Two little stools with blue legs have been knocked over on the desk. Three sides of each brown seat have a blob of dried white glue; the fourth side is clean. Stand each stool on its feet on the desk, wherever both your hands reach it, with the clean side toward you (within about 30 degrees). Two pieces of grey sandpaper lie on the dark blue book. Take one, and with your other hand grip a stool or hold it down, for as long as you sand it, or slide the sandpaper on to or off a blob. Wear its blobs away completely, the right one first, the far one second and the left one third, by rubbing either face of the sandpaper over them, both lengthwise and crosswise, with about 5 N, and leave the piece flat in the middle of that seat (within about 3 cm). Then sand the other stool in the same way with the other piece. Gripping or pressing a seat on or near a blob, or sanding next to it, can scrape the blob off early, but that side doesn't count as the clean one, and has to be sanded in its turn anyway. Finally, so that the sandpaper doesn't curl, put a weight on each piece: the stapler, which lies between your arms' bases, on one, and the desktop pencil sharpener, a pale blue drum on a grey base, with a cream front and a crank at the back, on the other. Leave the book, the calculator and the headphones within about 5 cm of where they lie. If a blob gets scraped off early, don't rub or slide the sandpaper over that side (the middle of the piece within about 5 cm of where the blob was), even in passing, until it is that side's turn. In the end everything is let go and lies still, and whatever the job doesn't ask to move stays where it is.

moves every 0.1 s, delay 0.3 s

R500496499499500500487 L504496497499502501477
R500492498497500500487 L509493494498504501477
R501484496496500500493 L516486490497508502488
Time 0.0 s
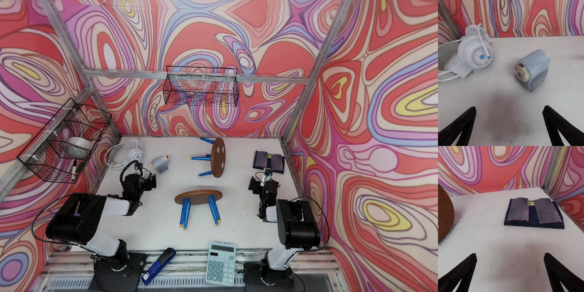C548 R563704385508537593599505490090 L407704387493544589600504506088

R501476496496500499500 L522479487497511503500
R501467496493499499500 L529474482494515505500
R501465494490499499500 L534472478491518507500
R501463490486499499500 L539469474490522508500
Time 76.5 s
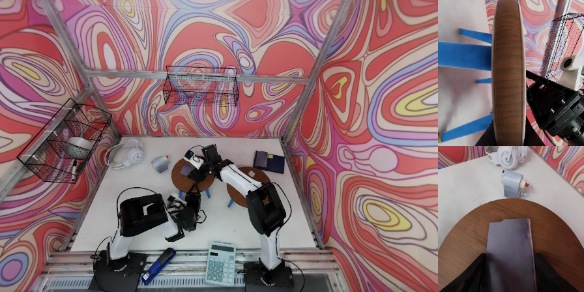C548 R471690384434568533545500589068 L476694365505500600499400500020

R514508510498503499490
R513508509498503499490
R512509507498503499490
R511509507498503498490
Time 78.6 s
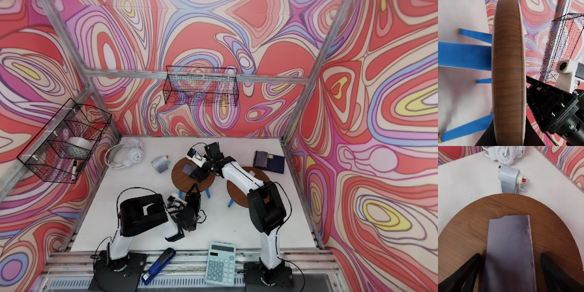C548 R475690384438572530546503589082 L476694365505500600499400500020

R507431497512498508500
R500432500514497510500
R494437502515496510500
R490443504515495510500
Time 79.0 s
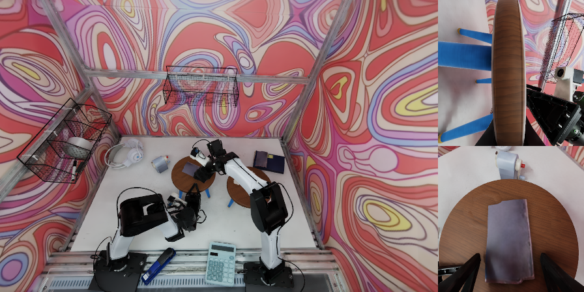C548 R482688382442577526549508587082 L476694365505500600499400500020

R489446505515495510500
R488445506515495511500
R488445507515496511500
R488447507515496511500
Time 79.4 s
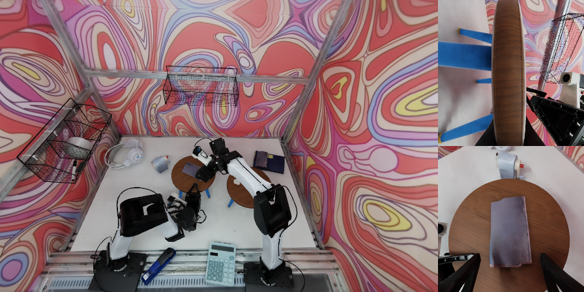C548 R483685381442578526549508587082 L476694365505500600499400500020

R490456506513497509500
R493474504508498506500
R495493503503499502500
R498506502
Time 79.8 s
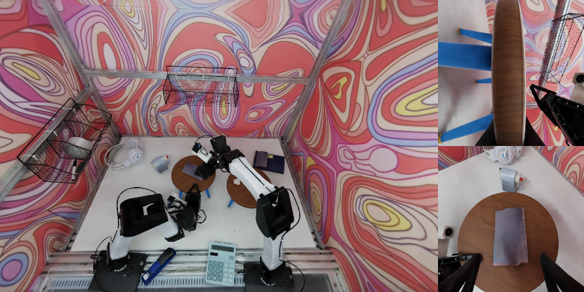C548 R481673382436570532547502588082 L476694365505500600499400500020

R499508501
R500508501
R500508501
R500508501
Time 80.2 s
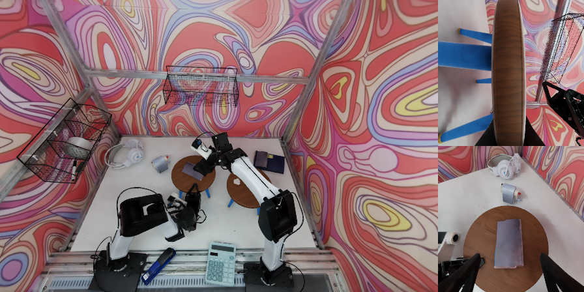C548 R480670383434567534546500589082 L476694365505500600499400500020

R500508501
R500507501
R501504501
R501502500
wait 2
R508503504499503499500 L500500501500500500540
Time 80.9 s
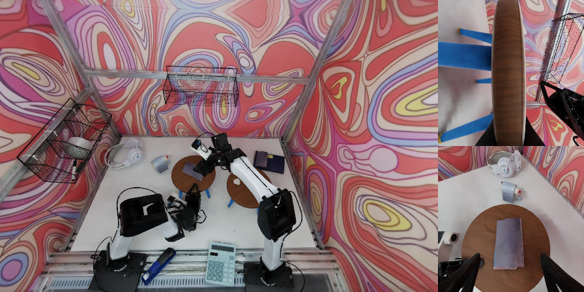C548 R480671383434568534546500589082 L476694365505500600499400500020

R515506507499506499500 L500500501500500500540
R525510512498510498500 L500498501500500498540
R534514516497515498500 L503484502503500490516
R547519521496520497500 L504478494504500489510
R554520524496524497500 L505473486504500488500
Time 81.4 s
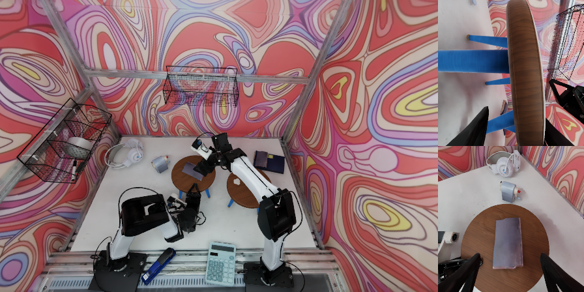C548 R482672385435568535548500588082 L475699365505504600511401504064

R560518528496527497500 L505474472504500489500
R564516530497529497500 L503475462503499489500
R565515531497530497500 L514480457503501490500
R565519531497531497500 L525482456502503490500
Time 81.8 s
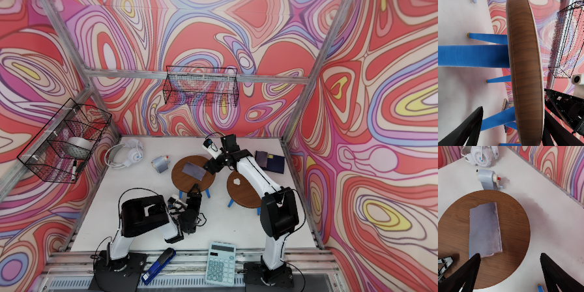C548 R498680392447573543566503575082 L477697361507504600510401503073

R564522531496531497500 L544484466502506490500
R564529531494531496500 L560486477501507491500
R565531531494531497500 L569492485500507494500
R566526533495531497500 L571498486500506497500
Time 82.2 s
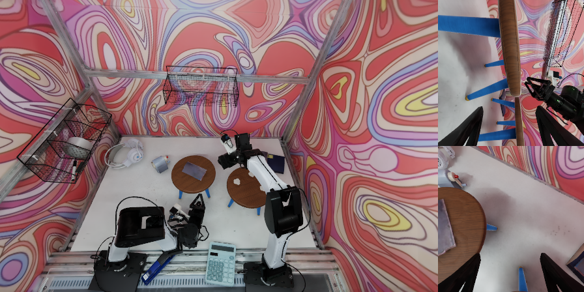C548 R518683402463574556585502553082 L486694346516502599507400501073

R568518534498530497500 L571500484500506498500
R568514534499530498500 L572501482500507498500
R569517529498529498500 L564501484500506499500
R569520526497528498500 L557500487499506499500
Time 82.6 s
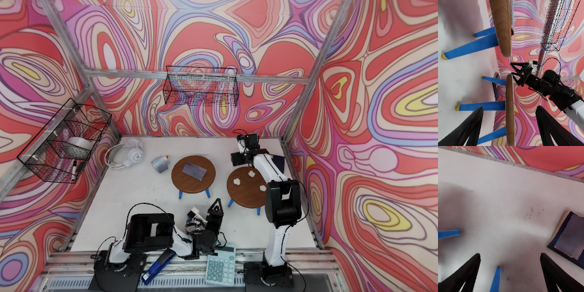C548 R538694411483580557597503525082 L509693341523501597503400500073

R562522521497525498500 L544499490499505499500
R555521516497522498500 L537498491499505498500
R542519509496518499500 L530498492499505497500
R533516506497514499500 L528498492499504496500
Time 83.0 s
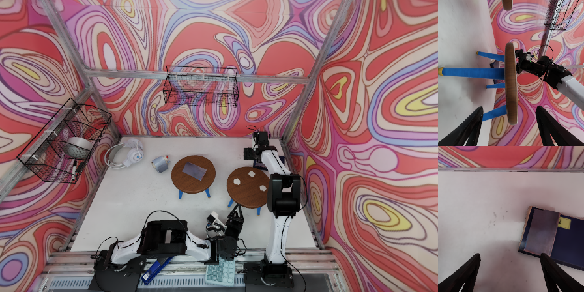C548 R562701422501581558600502495082 L529694337529501596505400500073

R524516503497511499500 L519498494499503495500
R519518501497509499500 L512496496499502494500
R513513500498506499500 L506495497499502494500
R510508499499505499500 L505493497499501493500
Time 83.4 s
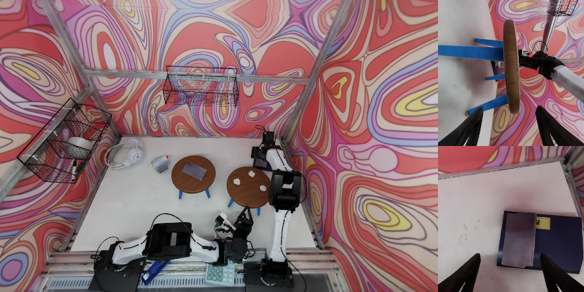C548 R571706425508582557599501484082 L536695335531502595507400500073

R507501500500504499500 L505493497499501493500
R507499500500503498500 L505493498500501494500
R507499500500503498500 L503495498500501495500
R506499500500503498500 L501497499500501497500
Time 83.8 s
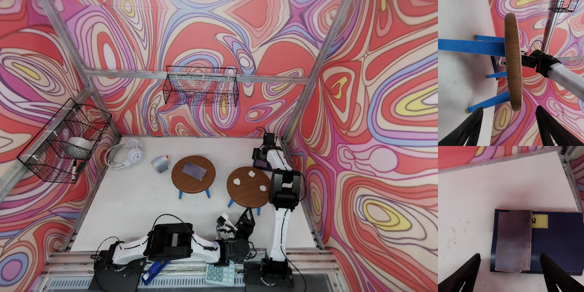C548 R573710425510583555598501481082 L537696335532502595506400500073

R505499500 L500498500
R504499500
R503500500
hold
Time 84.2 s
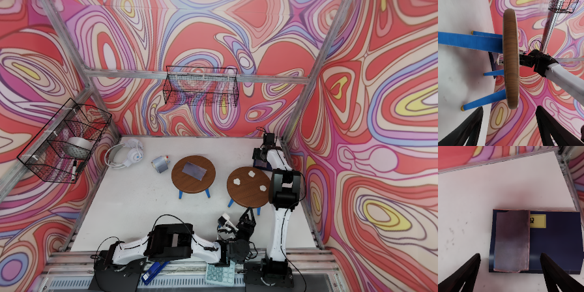C548 R574710425512583554598500479082 L538695334533501594502400500073

hold
hold
hold
hold
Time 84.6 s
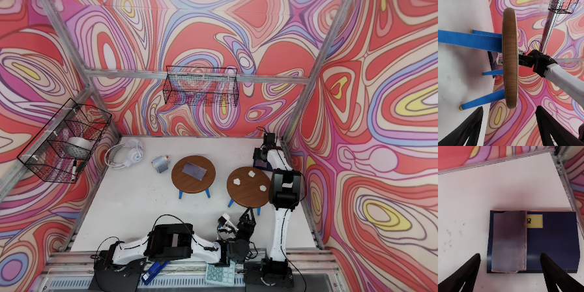C548 R574709425513583554597500478082 L538694334533501594501400500073

R500507504 L501499506
R502514507 L502498511
R502519508 L504497518
R502520506 L505497521
R502513505 L505497522
R501508505 L504499519
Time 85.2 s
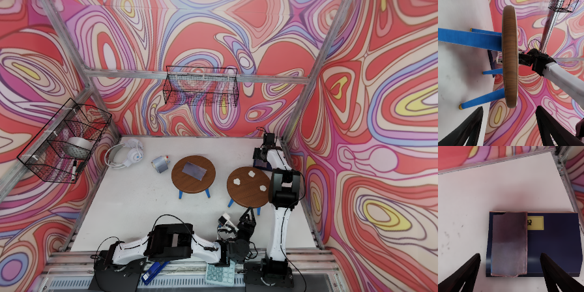C548 R575713426513583554597499478082 L538694335535501594501400500073

R501506505 L504502515
R500507505 L505503513
R500508503 L504503511
R500510501 L503503509
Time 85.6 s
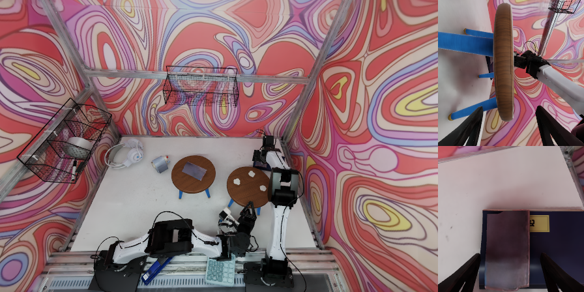C548 R575717427513584553597499477082 L539693340534500594500400500073

R500510501 L501502507
R499511500 L501502506
R499512499 L501502505
R499511497 L501502506
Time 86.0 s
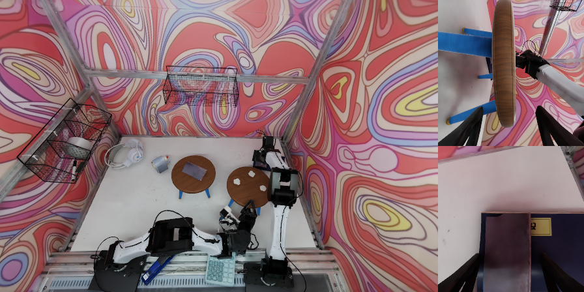C548 R576719428513583555597500477082 L540693342535501594501400500073

R499510496 L500502505
R499509496 L500501504
R499509495
R499509495
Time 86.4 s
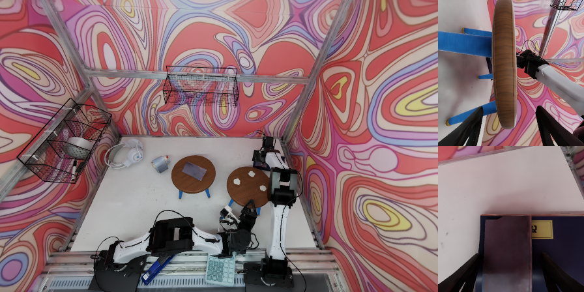C548 R576719429513582555597500477082 L540693343534501594501400500073

R499509495
R498507496
R498507495
R498507494497499501500
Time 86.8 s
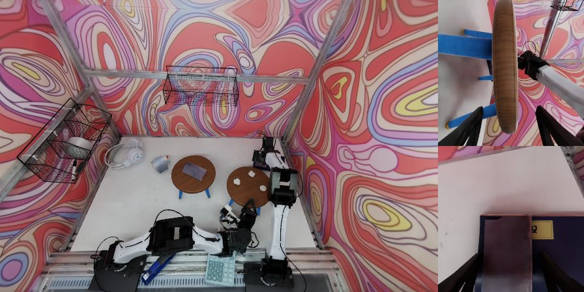C548 R576720429513582556597500477082 L540693343534501594502400501073

R498507494497499501500
R498507494497499501500
R498509494497499501500
R498510494497499501500
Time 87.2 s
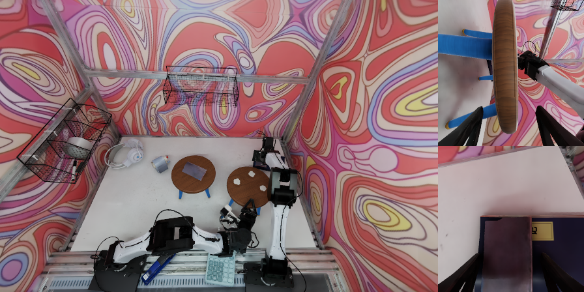C548 R576720430513581557597500477082 L540693343534501594502400501073

R499510493496499501500
R499510493496499501500
R498510492496499501500
R499510492496499501500
R499510492496499501500
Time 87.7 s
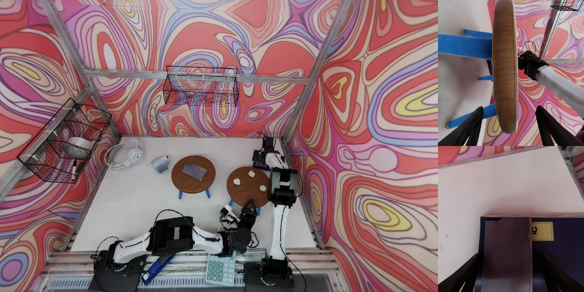C548 R576720430513581557597500477082 L540693343534501594502400501073

R499510492495500501500
R499510491495500501500
R499510491495500501500
R499510491495500501500
R499510492495500501500
R499510492495500501500
R499510492496500501500
R499507495496500501495
R499504498496500501495
R499504498496500501492
R498504499496500501492
